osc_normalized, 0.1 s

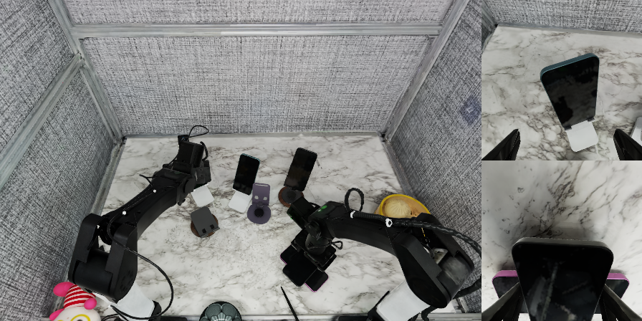R 198 -155 29, 0 -1 -100, -73 -68 1, 72. L 434 228 169, 72 16 -67, 17 -98 -5, 90. Camera -140 57 896, 64 0 -77, -1 -100 -1

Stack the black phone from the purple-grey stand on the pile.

[0.001, 0.000, -0.014, 0.000, 0.000, 0.000, -0.22, 0.000, 0.000, 0.000, 0.000, 0.000, 0.000, -0.97]
